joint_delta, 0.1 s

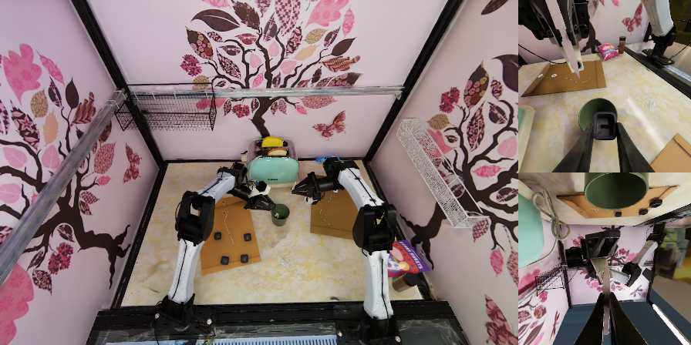R joints 10 138 127 -80 -79 88, 429 -59 212, -18 97 -19, -98 -18 0, 9. L joints -14 135 109 -63 69 89, 404 40 131, -21 -91 -37, -97 24 -2, 30. Camera -85 39 907, 65 5 -76, 8 -100 0

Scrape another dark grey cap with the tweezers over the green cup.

R521503501495509494491 L476524548467500492489
